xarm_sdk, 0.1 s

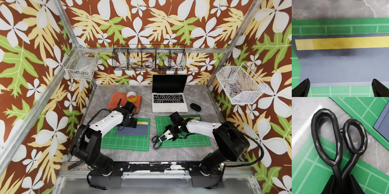R 201 -70 26, -6 55 -83, 82 50 27, 22. L 275 193 68, 20 -1 -98, -8 -100 0, 94. Camera -115 68 878, 63 -1 -78, 0 -100 1
right.set_servo_cartesian([201.2, -69.6, 25.7, 162.1, -28.9, 130.4])
right.set_gripper_position(202)
left.set_servo_cartesian([275.0, 193.4, 67.7, -179.7, -11.4, -4.9])
left.set_gripper_position(847)

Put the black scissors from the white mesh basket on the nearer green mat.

right.set_servo_cartesian([185.9, -73.8, 20.6, 166.6, -30.3, 128.7])
right.set_gripper_position(0)
left.set_gripper_position(848)
